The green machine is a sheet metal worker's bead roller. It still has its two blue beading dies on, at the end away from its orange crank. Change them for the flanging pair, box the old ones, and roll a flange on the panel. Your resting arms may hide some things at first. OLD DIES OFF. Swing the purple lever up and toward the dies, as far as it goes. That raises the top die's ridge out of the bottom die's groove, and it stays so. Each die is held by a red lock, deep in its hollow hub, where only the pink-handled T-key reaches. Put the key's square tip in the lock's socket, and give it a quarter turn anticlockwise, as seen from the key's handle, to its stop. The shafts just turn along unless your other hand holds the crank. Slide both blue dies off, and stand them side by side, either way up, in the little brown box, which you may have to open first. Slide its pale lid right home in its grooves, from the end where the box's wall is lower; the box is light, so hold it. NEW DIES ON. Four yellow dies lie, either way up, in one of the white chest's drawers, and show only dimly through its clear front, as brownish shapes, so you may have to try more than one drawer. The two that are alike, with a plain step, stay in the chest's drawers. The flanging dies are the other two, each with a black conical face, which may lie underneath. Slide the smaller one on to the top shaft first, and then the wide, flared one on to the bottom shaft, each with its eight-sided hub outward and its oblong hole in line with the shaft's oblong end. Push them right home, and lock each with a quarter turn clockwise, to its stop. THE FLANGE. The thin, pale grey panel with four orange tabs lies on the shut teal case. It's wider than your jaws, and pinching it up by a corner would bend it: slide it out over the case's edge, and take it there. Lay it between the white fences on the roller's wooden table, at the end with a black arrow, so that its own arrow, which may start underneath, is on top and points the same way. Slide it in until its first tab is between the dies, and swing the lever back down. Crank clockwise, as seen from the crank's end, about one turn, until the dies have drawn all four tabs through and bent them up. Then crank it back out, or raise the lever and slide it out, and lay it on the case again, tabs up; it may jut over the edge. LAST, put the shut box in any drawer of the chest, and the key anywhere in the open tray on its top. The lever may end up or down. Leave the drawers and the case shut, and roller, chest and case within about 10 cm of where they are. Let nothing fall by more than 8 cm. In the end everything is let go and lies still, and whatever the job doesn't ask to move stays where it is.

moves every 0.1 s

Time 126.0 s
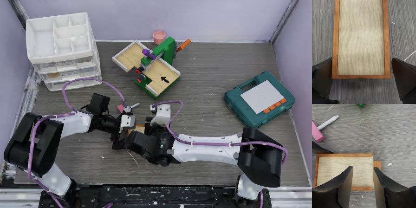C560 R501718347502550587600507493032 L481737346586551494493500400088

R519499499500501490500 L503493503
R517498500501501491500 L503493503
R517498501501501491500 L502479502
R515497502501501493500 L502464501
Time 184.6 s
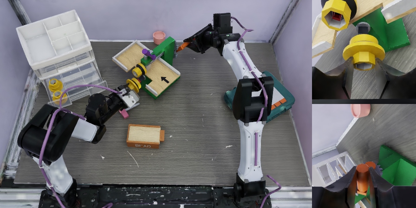C560 R533707441457561566545578457018 L477715389564508576560556443033

L499497500
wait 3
L502499500
L503499501
L504499503
L505498504
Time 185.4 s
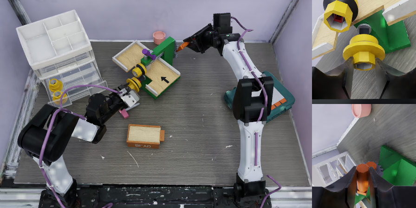C560 R533707441457561567544579457018 L477714390564507576561556444033

L504499504
L504502504
L503505502
L503505502
L503505502
L503505502
L503505502
L503505502
L503505502
L503505502
L503505502
L503505502
L503505502
L503505502
L503505502
L501506501
L500506500
L500506500
L500506500
L500506500
L500506500
L500506500
L500506500
L499506500
L500506500
L500506500
L499506500
L500506500
L500506500
L499506500
L500506500
L500506500
L500508501
L500510501
L501511501
L501512501
L501512502
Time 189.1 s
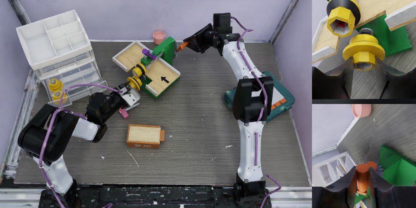C560 R533707441457561567544579457018 L478713390565506576561556444033

L502512502
L502509502
L503507503
L503507503
L503508503
L503508503
L503508503
L503508503
L503508503
L503507503
L503508503
L503508503
L503508503
L503508503
L503508503
L503508503
L500507501
L498507499
L496506497
L495506496
L495506496
L497506496
L498506497
L499506498
L498506499
L498506499
L498506499
L498506499
L498506499
L497506499
L498506499
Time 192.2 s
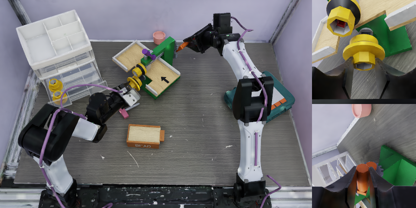C560 R533707441457561567544579457018 L478714390565506576561556444033

L498506499
L499504498
L499503499
L499502499
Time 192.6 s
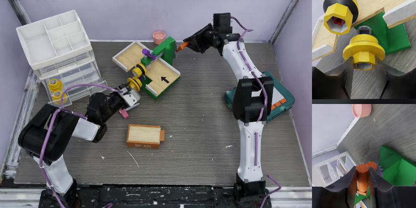C560 R533707441457561567544579457018 L478715390564507576561556443033

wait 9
L500502500
L500502501
L501501502
L502501503
L503501504
L504500505
L503500505
L503500505
L503500505
L503500505
L503500505
L503500505
L503500503
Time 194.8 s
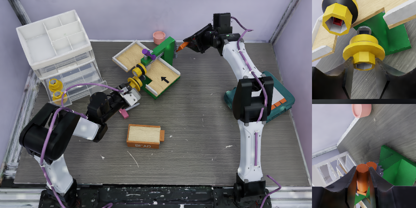C560 R533707441457561567544579457018 L478715391565507576560556443033

L502500502
hold
hold
hold
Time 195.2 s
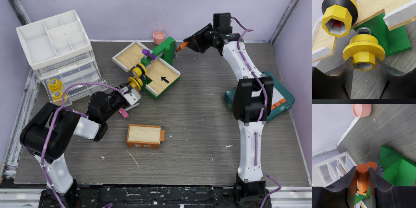C560 R533707441457561567544579457018 L479715391565507576560556443033

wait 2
L500500500
L501500501
L504500503
L507500506
L508500508
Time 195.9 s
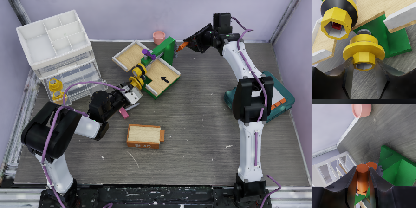C560 R533707441457561567544579457018 L480715392565507576560556443033

L508500508
L506500506
L506500505
L506500505
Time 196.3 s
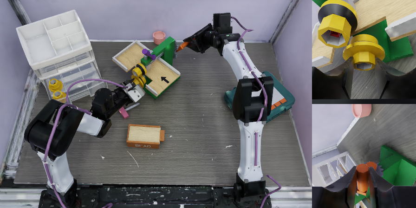C560 R533707441457561567544579457018 L482715395565507576560556443033

L506500506
L504500504
L502500502
L502500502
L502500502
L502500502
L502500502
L502499502
L502499502
L502500502
L502500502
L502500502
L502500502
L502500502
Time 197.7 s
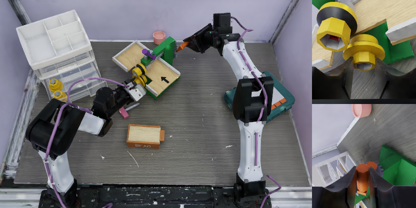C560 R533707441457561567544579457018 L483715395565507576560556443033

L502500502500500500514
L502500502500500500505
L502500501
L501501500500500500495
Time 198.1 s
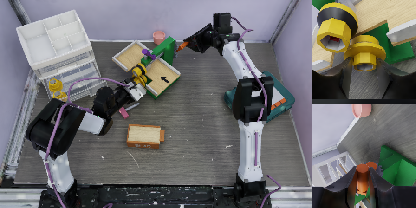C560 R533707441457561567544579457018 L483715396565507576560556443038

hold
hold
hold
L501500500500500500511
L501500500500500500511
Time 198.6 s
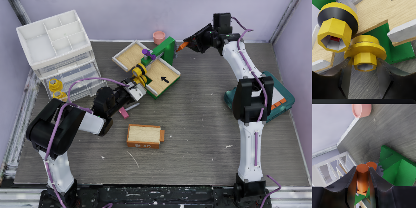C560 R533707441457561567544579457018 L482714396564507577561556444043

L501500500500500500508
L503502498
L503502498
L503502498
L503502498
L503502498
L493503488
L484503479
L474503473497497499500
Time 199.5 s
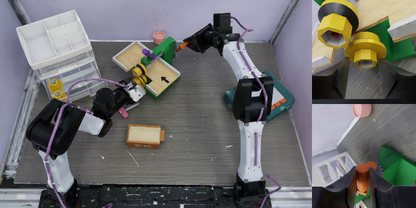C560 R533707441457561567544579457018 L481716394563509577561556444047

L468500469496493496500
L465491477496487492500
L463489484494481489500
R496496503 L462493488491477488500
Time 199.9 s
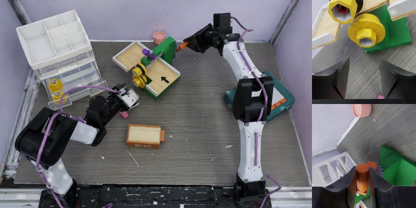C560 R533707441457561567544579457018 L474714388556508583569551448047

R492493507500500501490 L462498487489476488500
R487491511 L462505485486475488500
R483490514501500502490 L462511483484475488500
R485494512 L463515482483475488483
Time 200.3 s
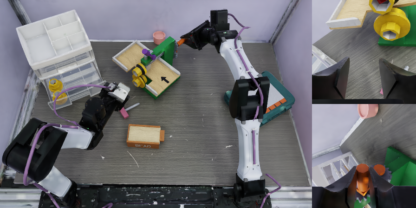C560 R530705444455559567543580458018 L464710387536509593585539463045

R489497509 L463517482483475488483
R492498506 L462518481483475489488
R495499504 L462520480483475489500
R497499501 L462520479483475489500
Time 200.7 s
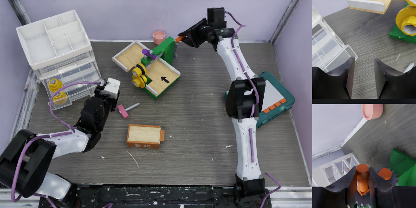C560 R527704446455559567543580459018 L456710384516517597595525480031

R499499499 L462519480483475489500
L463517480483475489500
L464513482484475489500
L464510483485474489500
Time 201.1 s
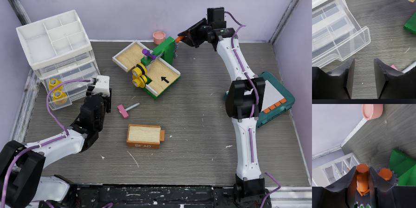C560 R527704446455559567543580459018 L448712381497528596599514499031

L463511482486474489500
L460513481485473489500
L458514480485473489500
L459513479485473489500
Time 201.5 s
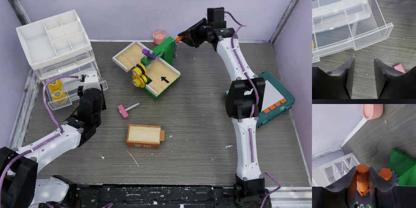C560 R527704446455559567543580459018 L440712379480539590598504520031

L460512478485473489500
L462512488487478492500
L463511498489482494500
L466512511492488497500
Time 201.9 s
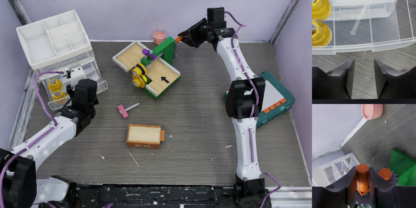C560 R527704446455559567543580458018 L430711380466548581592499540031

L471513519493493498500
L476511526495497499500
L478507531497500499500
L479502535
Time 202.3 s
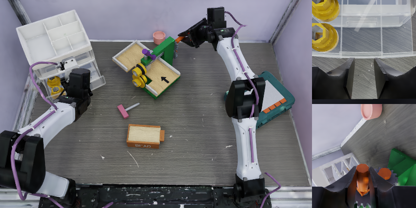C560 R528704446456559567543580458018 L423715388462553576589500545031

L479500537
L479498538
L479498538
L481498534
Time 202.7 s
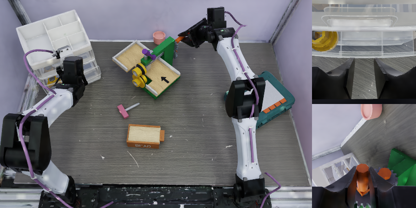C560 R528704446456559567543580458018 L417715401462554575589500545031

L482498531
L485498526
L485498523
L489498514
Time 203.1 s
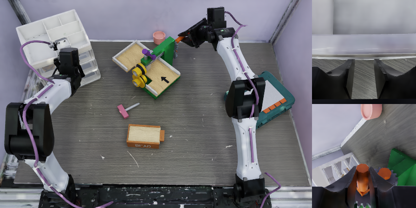C560 R528704446456559567543580458018 L413715409463554576590500544031

L492498506
L493497501
L493498500
L493497500
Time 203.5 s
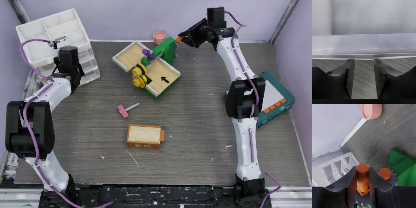C560 R528704446456559567543580458018 L413715410463554576590500543031

L493497500
L494497500
L495497500
L496497500
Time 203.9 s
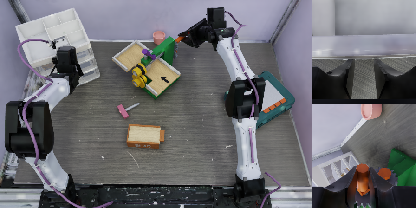C560 R528704446456559567543580458018 L412716410464555576590499543031

L497497500
L504497487
L511498475
L519500466502505501500
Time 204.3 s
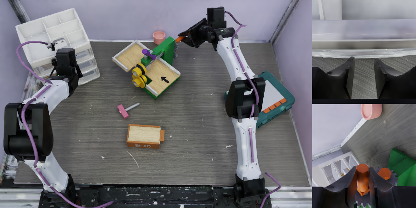C560 R528704446456559567543580458018 L411715407464553576590499543031

L527502464501510500500
L535505471501518500500
L539509478501524500500
L541513481500528500540
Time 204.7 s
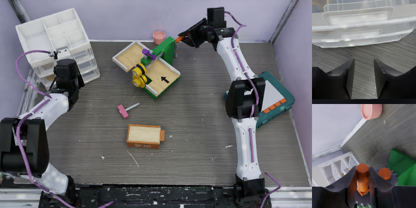C560 R528704446456559567543580458018 L417715399473551582595499532037

L543514481500531500540
L546511482500532499540
L547510481501534499514
L548509481501534499509
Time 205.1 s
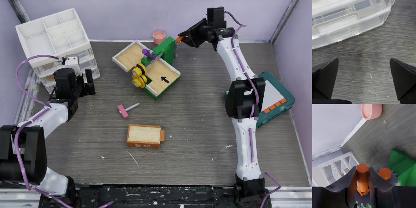C560 R528704446456559567543580458018 L425718395495549587600499507082

L548511479501534499500
L547512478500534499500
L547513477500534499500
L547513476500534499500
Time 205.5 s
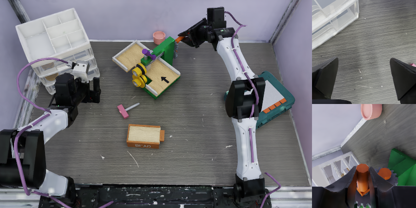C560 R528704446456559567543580458018 L435720391519548586598499479082

L547513474500534499500
L547513473500535499500
L547512472500535499500
L547513470500535499500
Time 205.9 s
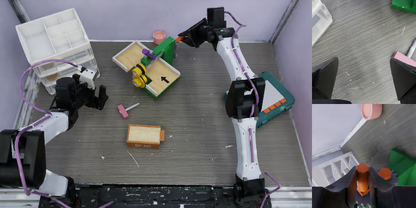C560 R528704446456559567543580458018 L444721387541545579588501453082

L547516468499535498500
L547519466498535498500
L547521466497535499500
L545526466496534499500
